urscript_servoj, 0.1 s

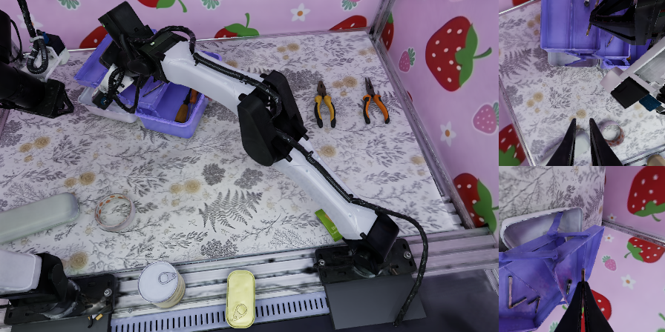R joints 46 151 146 -31 0 -106, 485 195 161, 57 58 -58, 19 59 78, 4. L joints 0 84 75 -56 9 20, 343 278 192, 39 -16 -91, -37 -93 0, 17. Camera -132 -45 697, 50 -6 -86, -12 -99 0
servoj([0.8090, 2.6293, 2.5459, -0.5326, -0.0081, -1.8517]) # right
rq_move(245) # right
servoj([-0.0018, 1.4736, 1.3080, -0.9823, 0.1564, 0.3428]) # left
rq_move(207) # left

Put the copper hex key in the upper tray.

servoj([0.8064, 2.6307, 2.5466, -0.5452, -0.0142, -1.8538]) # right
rq_move(255) # right
rq_move(208) # left
